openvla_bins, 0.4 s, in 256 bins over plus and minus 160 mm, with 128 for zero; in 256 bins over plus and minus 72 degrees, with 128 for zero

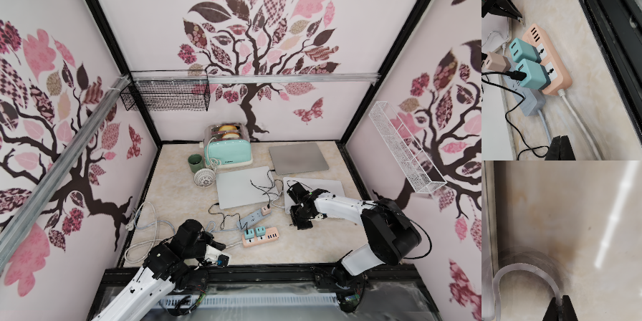R 249 286 877, -6 62 79, 14 79 -60, 6. L -69 327 740, 71 22 67, -22 97 -8, 0. Camera 883, -1 -64 -77

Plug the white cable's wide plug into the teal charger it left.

102 85 97 160 116 80 0 128 128 128 128 128 128 0
